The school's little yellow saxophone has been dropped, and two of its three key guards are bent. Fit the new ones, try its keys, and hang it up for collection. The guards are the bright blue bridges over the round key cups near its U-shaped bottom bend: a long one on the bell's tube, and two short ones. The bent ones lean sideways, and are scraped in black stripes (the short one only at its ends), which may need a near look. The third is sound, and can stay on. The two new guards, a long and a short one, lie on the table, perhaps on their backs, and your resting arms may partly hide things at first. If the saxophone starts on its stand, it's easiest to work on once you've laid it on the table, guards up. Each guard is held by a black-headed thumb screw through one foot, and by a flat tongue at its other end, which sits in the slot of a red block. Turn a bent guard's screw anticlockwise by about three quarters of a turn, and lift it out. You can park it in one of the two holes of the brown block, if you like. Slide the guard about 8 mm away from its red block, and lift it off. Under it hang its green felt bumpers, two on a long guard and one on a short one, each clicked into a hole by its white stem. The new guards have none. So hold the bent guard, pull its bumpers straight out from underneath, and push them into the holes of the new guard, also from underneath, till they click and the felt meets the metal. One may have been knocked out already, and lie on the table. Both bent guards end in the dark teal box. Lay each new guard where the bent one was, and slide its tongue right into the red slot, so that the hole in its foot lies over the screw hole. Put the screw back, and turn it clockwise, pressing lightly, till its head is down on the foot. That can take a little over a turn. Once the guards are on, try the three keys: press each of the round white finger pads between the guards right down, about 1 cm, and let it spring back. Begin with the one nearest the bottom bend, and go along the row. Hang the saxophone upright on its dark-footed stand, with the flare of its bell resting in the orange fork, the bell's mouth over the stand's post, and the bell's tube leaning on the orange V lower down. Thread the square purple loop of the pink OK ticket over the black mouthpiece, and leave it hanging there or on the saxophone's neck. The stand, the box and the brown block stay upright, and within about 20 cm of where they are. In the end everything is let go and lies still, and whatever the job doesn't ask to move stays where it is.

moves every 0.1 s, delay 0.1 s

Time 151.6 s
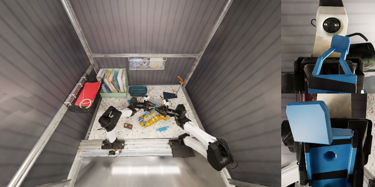C551 R531662339405504531504600502013 L532663346599492488492400502031

R500500500500500500488
R500500500500500500488
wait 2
R505500499
R509500498
R514500494
R519499491
R523499490 L498500501
R523500491 L496501503
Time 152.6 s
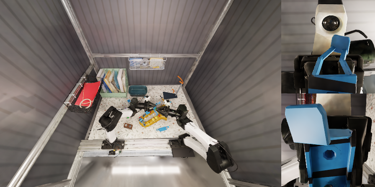C551 R535661338405503530504600502013 L533663345599492487492400502031

R518505489 L498501500
R512513487495497499490
R509516487493497499490
R508515488493497499490
R507514489494497499490
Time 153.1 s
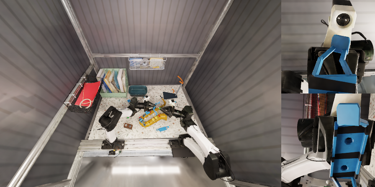C551 R542658337406501534504600507013 L532664345599492487493400503031

R508514490494497499490
R507514490494497499490
R504513491494497499490
R501513492495497499490
R500513493495497500490
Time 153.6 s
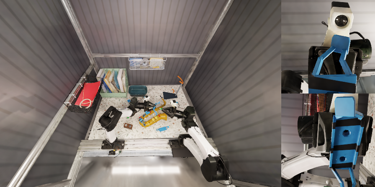C551 R545658335406502533504600506013 L532664345599492487493400503031

R500512494495498500490
R501511495495499500490
R501511496495499500490
R501510496496499500490
R500507498496499500490
